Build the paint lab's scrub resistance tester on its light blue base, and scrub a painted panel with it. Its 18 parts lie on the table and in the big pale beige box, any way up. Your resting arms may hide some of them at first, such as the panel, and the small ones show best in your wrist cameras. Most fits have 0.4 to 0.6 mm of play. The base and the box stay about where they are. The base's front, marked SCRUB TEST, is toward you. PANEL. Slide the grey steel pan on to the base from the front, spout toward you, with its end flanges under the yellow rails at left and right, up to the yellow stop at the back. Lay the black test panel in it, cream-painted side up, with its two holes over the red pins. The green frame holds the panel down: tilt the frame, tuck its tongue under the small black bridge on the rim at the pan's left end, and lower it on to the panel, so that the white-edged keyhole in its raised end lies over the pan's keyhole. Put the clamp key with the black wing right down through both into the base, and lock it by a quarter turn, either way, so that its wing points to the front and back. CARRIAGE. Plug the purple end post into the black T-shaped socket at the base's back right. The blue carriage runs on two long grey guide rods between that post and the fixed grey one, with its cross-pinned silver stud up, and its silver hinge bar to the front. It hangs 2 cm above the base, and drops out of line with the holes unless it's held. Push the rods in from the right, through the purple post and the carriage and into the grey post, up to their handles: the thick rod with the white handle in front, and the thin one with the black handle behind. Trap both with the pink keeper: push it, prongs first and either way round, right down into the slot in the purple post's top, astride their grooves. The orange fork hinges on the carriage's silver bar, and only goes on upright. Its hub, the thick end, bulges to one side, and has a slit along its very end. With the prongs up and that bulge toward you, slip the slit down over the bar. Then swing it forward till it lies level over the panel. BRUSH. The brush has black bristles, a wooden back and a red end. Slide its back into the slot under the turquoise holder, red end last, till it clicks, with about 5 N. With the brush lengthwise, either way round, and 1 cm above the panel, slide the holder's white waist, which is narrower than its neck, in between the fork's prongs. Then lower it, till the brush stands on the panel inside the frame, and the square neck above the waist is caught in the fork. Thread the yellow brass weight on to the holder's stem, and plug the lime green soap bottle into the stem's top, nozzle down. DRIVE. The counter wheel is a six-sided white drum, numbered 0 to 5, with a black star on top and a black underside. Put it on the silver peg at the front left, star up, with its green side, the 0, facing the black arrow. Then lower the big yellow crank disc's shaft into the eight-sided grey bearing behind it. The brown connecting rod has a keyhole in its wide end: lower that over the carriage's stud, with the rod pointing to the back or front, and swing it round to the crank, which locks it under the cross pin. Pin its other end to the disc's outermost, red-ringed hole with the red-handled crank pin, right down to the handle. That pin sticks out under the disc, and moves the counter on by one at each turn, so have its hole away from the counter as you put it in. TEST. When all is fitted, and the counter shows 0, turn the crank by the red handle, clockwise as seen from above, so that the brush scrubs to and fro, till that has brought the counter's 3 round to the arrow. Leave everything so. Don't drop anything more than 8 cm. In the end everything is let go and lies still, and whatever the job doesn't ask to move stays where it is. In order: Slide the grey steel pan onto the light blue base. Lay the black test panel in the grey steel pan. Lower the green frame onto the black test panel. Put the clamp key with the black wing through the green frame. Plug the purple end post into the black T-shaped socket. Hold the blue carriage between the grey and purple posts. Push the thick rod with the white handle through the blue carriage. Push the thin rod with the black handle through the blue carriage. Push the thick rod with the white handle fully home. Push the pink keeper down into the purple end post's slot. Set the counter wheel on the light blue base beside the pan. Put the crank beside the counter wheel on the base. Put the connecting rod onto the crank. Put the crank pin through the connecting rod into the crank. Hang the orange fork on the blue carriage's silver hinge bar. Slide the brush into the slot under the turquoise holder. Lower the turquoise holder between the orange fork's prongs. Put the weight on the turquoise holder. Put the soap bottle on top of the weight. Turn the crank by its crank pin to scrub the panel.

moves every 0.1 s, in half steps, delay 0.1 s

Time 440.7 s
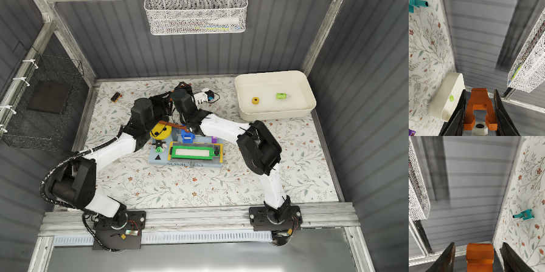C560 R469685414489525596509597476054 L455683401538520590495403523031

hold
hold
hold
hold
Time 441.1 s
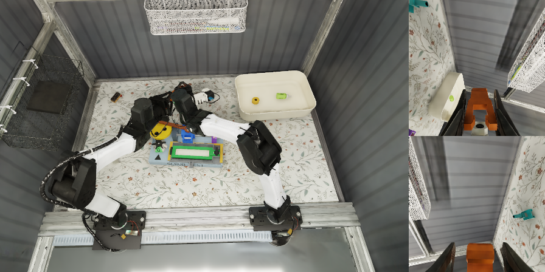C560 R469685414489525596509597476054 L455683401538520590495403523031

hold
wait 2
R502496490
R502494478
R508488443497498495500
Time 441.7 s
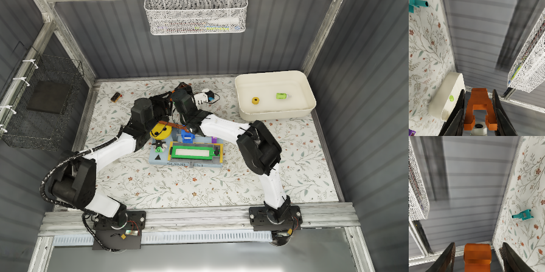C560 R470686414489525596509597475054 L455683401538520590495403523031

R511474410499496489500
R547482423492490459500
R584500453486484431500
R614532484477478406500 L502496492496506509490
